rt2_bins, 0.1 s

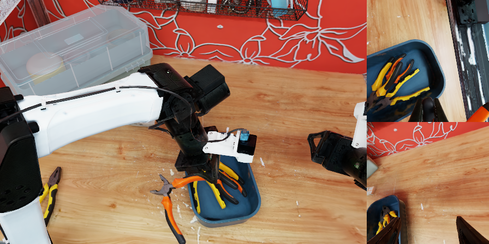R 293 -266 200, 80 21 -56, 3 -95 -31, 72. L 202 -28 167, -20 -46 -86, -98 14 15, 15. Camera -109 1 724, 62 7 -78, 13 -99 1

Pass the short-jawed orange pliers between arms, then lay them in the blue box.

0 124 133 133 136 131 132 63 128 129 132 122 131 141 255
